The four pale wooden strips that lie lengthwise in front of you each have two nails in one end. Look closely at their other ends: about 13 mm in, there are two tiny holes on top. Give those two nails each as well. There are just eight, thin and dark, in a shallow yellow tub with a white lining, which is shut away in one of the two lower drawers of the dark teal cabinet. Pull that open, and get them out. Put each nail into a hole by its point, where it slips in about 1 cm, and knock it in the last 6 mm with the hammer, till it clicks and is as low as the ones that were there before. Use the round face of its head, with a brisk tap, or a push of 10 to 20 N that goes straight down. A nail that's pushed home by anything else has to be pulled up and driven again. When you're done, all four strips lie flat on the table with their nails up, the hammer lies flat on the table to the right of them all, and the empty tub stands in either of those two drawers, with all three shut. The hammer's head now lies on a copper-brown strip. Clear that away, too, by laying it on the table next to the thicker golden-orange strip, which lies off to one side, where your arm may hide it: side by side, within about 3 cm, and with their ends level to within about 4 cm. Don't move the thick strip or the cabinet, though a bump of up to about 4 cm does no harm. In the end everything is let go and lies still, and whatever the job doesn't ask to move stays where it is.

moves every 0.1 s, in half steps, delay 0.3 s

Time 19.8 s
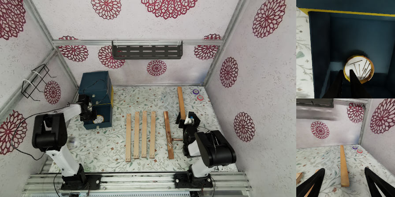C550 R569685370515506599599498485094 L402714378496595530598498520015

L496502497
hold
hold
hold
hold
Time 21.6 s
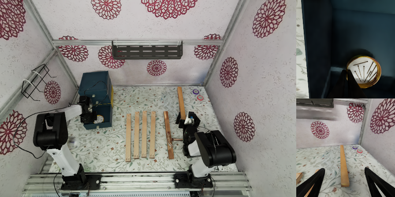C550 R569685370515506599599498485094 L401718376494596527597500523004

hold
hold
hold
L500482498
L500464498
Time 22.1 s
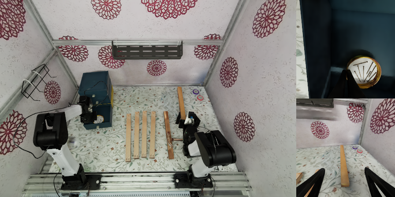C550 R569685370515506599599498485094 L401717376494596527598500522003

L501442496
L500420498
L500400502
L500390502506500499498
L503394494
L504404484
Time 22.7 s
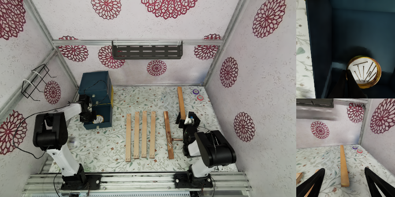C550 R569685370515506599599498485094 L401714375494597524598501521003

L516426458502496498498
L524442437502494498498
L531456419502490498498
L538470408502486500498
L530476429502486500498
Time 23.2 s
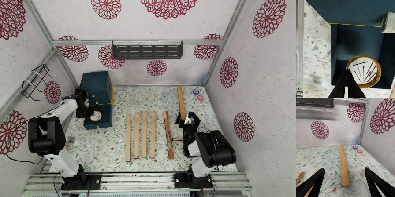C550 R569685370515506599599498485094 L401699373494596526598500521003

L525480431502484500498
L523480430504482501498
L521482434504484503498
L523484432504482503498
L525490431506480503498
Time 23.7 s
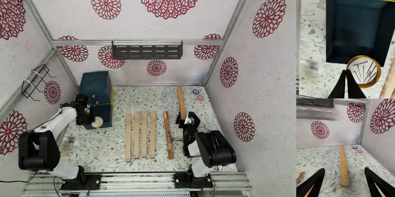C550 R569685370515506599599498485094 L408698359495597525597499524003

L523494436504480503498
L525498433504478503498
L525502435504474503498
L523506436504476503498
L523506434504474503498
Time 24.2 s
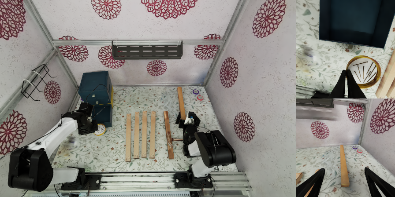C550 R569685370515506599599498485094 L416698345493597525596499529003

L525506435504472503498
L520506440504474503498
L521508434504472503498
L521510432504470503498
L518508438504472503498
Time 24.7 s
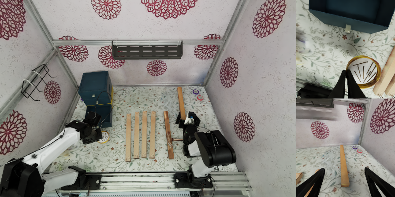C550 R569685370515506599599498485094 L423701333491597524594500535003

L517510436506468503498
L515512433505468505498
L509508447505472505498
L497514463506472503498
L491520477506472503498
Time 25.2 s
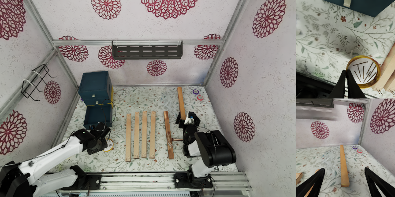C550 R569685370515506599599498485094 L431705321490597524591499542003

L490532483505480505498
L493532493508484503498
L492528503508488501498
L493522507510490501498
L495516509510492501498
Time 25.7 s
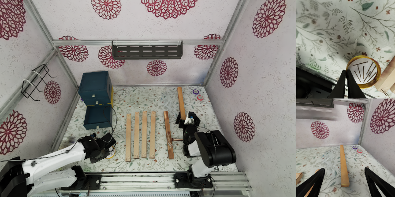C550 R569685370515506599599498485094 L433711313487597521587501549003

L495514509508494501498
L493508507508494501498
L493506507506494503498
L491506505506494503498
L491508505506494503498
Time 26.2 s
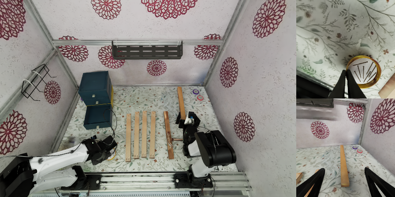C550 R569685370515506599599498485094 L433716313487597522586500552003

L490510503506496503498
L490506503505496505498
L490500503505496505498
L490498503503494504498
L490498501503494504498
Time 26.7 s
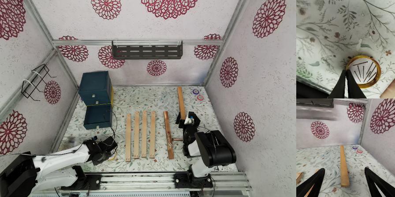C550 R569685370515506599599498485094 L434719313487597523586499552003

L490498501503496504498
L490498501503496504498
L490498501504496503498
L490498501503496504498
L490498501
L490498499
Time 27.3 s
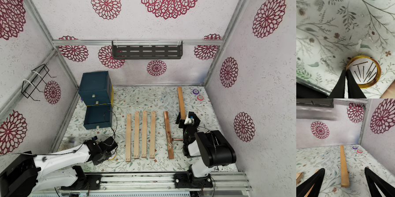C550 R569685370515506599599498485094 L434719313487596523585499552003

L492498499
L494498497
L494498497
L496498497
hold
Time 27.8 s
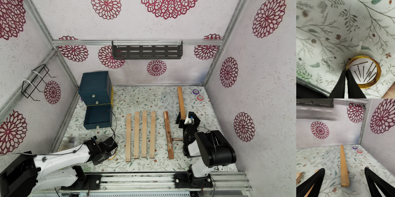C550 R569685370515506599599498485094 L433719314485596525584499554003

hold
hold
hold
L504500501498500498514
L504498501498500498507
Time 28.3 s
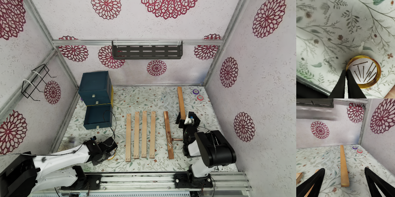C550 R569685370515506599599498485094 L432719313484596525584500554003

L504496501
L504494501
L506482501
L506470501
L508452503
L508442503
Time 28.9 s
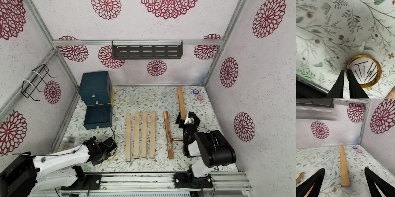C550 R569685370515506599599498485094 L432718313484596524584501554009

L506440501495500495500
L504442499491500495500
L516460502464498479500
L531474508438498464500
L545490512422500451500
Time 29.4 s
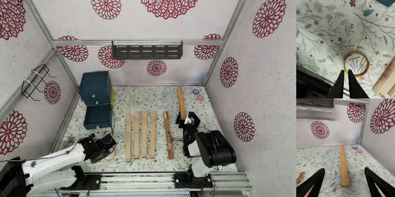C550 R569685370515506599599498485094 L433709314486596526584498554009

L562500506415506440500
L559514494435510445500
L554518491456510454500
L540530487476508467500
L531542494487506476500
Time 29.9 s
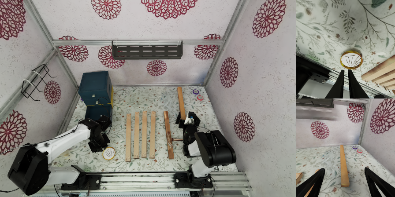C550 R569685370515506599599498485094 L435707318503599488579505561009

L522534501494502483500
L518522502498500488500
L515508506499500490500
L514504504499498490500
L510504501497498492500
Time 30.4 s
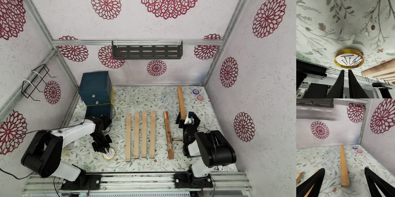C550 R569685370515506599599498485094 L440713316514595473582504557009

L510504499497498492500
L508504499497500494500
L506504497
hold
hold
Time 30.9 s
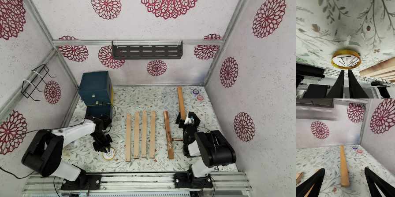C550 R569685370515506599599498485094 L441713317518595474582501558009

hold
hold
hold
L498508502500498502500
L496514501
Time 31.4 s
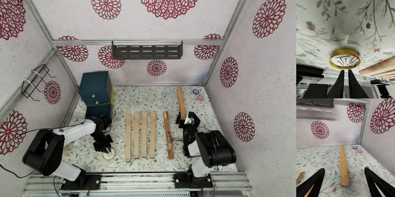C550 R569685370515506599599498485094 L442714317519594473582500557009

L496520501
L497514504
L499514506
L499514506
L499518504
L499514504
L499508506
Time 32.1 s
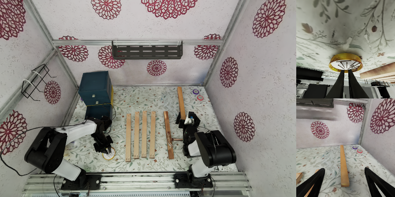C550 R569685370515506599599498485094 L442717316519594472582501558009

L499502506
hold
hold
hold
L500506502
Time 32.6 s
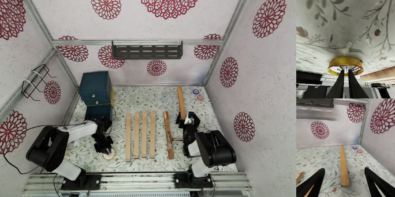C550 R569685370515506599599498485094 L442719317519594472581500558009

L498512502
L498512500
L498508500
L500504502
hold
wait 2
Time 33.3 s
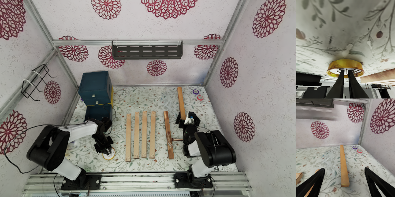C550 R569685370515506599599498485094 L442720317519594472581500558009

hold
hold
L500502502500500502492
L500502502500500502492
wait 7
L498480500
L498458500
L500432502502500502500
L501410504
L516412518514508500500
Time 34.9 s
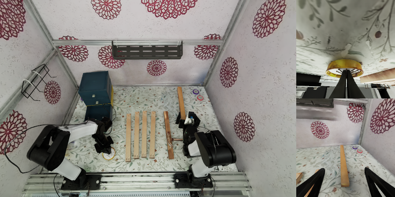C550 R569685370515506599599498485094 L442720317520594472581500558000

L529424526522516499500
L558448552545534498500
L580462581563546494500
L600468612582554491500
L609468637595558486500
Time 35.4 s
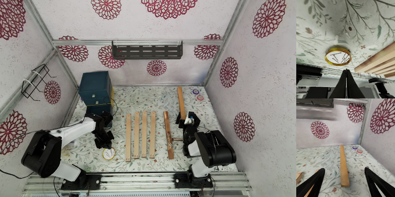C550 R569685370515506599599498485094 L445709322519596480585494553000

L617466651601562485500
L620464657603564485500
L624464658605564486500
L629460656607566484500
L631454654607568484500
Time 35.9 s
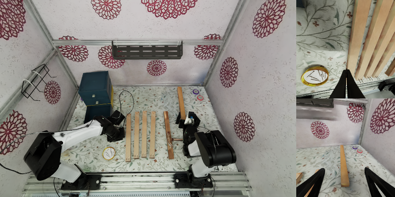C550 R569685370515506599599498485094 L463707339523596516596475513000

L635446653609568482500
L639436652612570480500
L642424648614570479500
L632420630602562477500
L620416617592552474500
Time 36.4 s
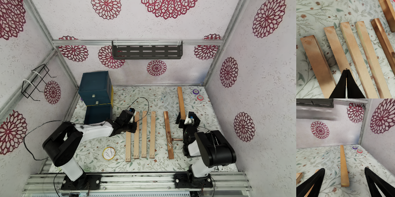C550 R569685370515506599599498485094 L486710367544574551587478456000

L593430589570536477500
L574454564549526480500
L558466546534516484500
L551472539526512485500
L540462530522510485500
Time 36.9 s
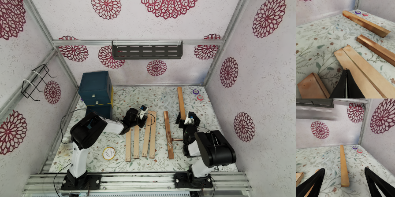C550 R569685370515506599599498485094 L502712383562551559571494430000

L534456521518508486500
L528452514516508488500
L526452514516508488500
L526452514515508490500
L526452514515508490500
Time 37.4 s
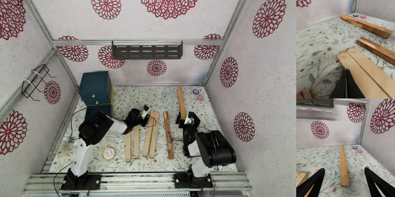C550 R569685370515506599599498485094 L506715387565546561569498428000

L523458511513506490500
L513472506509504493500
L508484501504502497500
L502494500
hold
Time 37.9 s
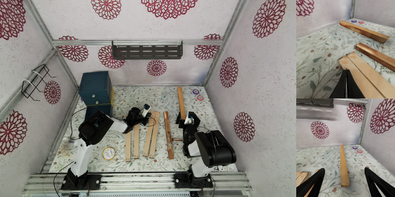C550 R569685370515506599599498485094 L509710389568540561567499426000

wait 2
L506494501
L512486500
L523488497
L525494491
L521498491
L515508494496496503500
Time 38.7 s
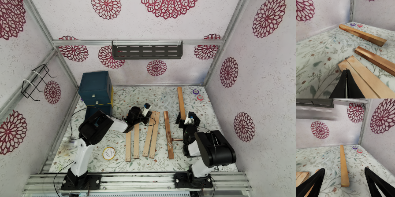C550 R569685370515506599599498485094 L511708390570538561566499425000

L510512497494496503500
L510514499494494503500
L512520498494494503500
L511526495492494503500
L505530495491494505500
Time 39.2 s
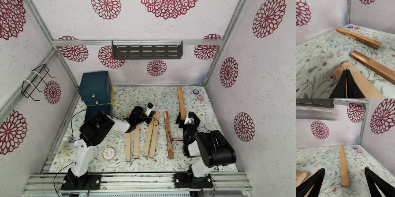C550 R569685370515506599599498485094 L516705389571536560565500424000

L499530496491494505500
L494526497492494503500
L494524499494494503500
L494524499494494503500
L494524499494494503500
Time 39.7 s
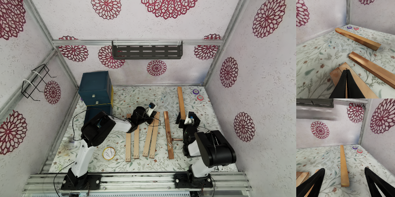C550 R569685370515506599599498485094 L518705388571536560565500424000

L496522497494496503500
L498514498496498503500
L498508498
hold
hold
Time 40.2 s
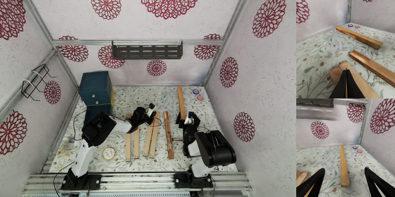C550 R569685370515506599599498485094 L518707388569539561566499425000

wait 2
L507500507
L515500512
L515500512
L513502510
L511506508
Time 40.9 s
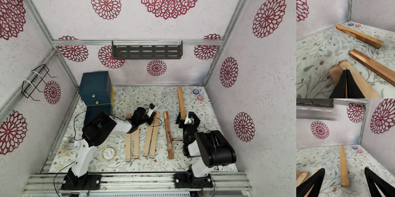C550 R569685370515506599599498485094 L518708389569539561567499425000

L515506510
L511504508
L509504505
L507502505
L505502505
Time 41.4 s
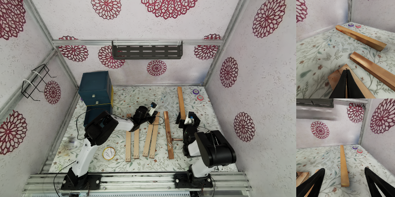C550 R569685370515506599599498485094 L521708391569539561566499425000

L504502503
hold
hold
hold
hold
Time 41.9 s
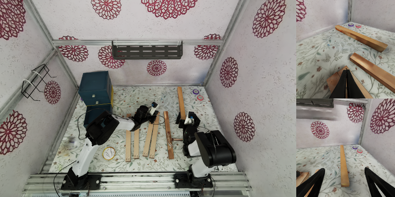C550 R569685370515506599599498485094 L522708392569539561566499425000

L504502503
L506502503
L506504503
L508504503
L506504503
L507504505
L504504503
